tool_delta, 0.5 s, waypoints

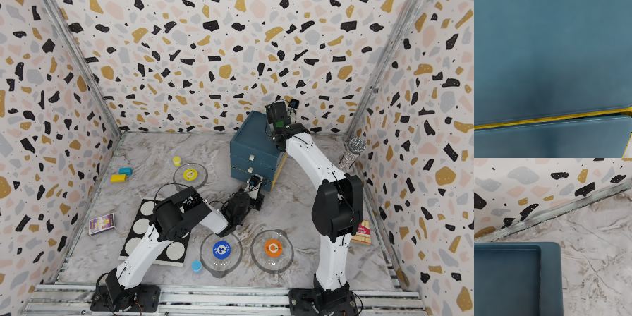R 195 630 661, 36 59 73, 90 -1 -44, 14. L 96 822 540, 54 16 83, 84 -1 -55, 0. Camera 866, 0 77 64, 100 0 0

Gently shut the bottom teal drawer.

R473488494504490493486 L527488512503510497500
